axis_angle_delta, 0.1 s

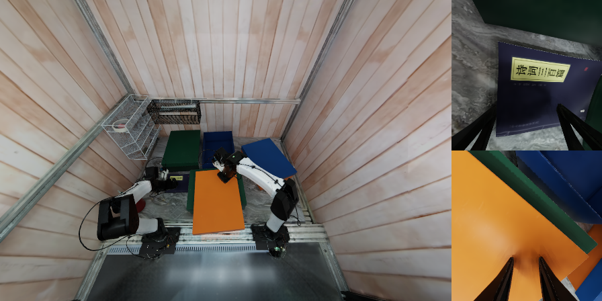R 262 -52 168, 18 17 -97, 70 -72 0, 40. L 282 317 26, 40 -20 -90, 10 -96 25, 89. Camera -118 -50 874, 64 -1 -77, -1 -100 0

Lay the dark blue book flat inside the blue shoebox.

right position: -1.1 -1.2 -2.5; rotation: -0.71 0.71 0.03 7.0; gripper: 4.0
left position: 2.3 -0.3 0.2; rotation: -0.01 -1.00 -0.04 3.1; gripper: 8.9
